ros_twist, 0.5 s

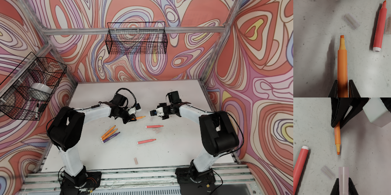R 350 -104 90, 26 72 -65, 84 16 51, 14. L 342 29 38, 12 -59 -80, -95 -29 8, 14. Camera -86 -45 792, 63 -2 -78, -4 -100 -1

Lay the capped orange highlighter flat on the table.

right_twist: {linear: {x: 0.012, y: 0.059, z: -0.001}, angular: {x: 0.10, y: -0.33, z: 0.28}}
right_gripper: {position: 0.000}
left_twist: {linear: {x: -0.070, y: 0.065, z: 0.020}, angular: {x: 0.00, y: -0.01, z: 0.19}}
left_gripper: {position: 0.000}
